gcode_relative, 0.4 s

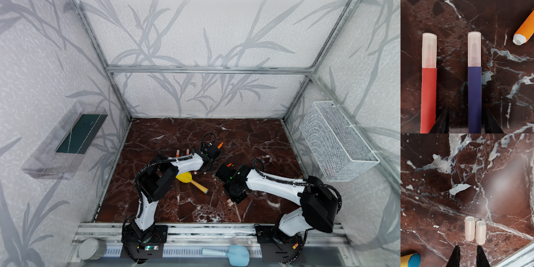R 156 -105 51, 1 1 -100, -82 -58 -1, 20. L 340 36 19, 41 0 -91, 0 -100 0, 39. Camera -112 59 884, 63 0 -78, 0 -100 1

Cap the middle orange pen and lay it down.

T1 G91 G1 X0.4 Y0.1 Z0.1 A0.1 B-0.3 C0.1 S18.8
T2 G91 G1 X14.2 Y24.8 Z26.4 A0.1 B-0.2 C-6.8 S40.1
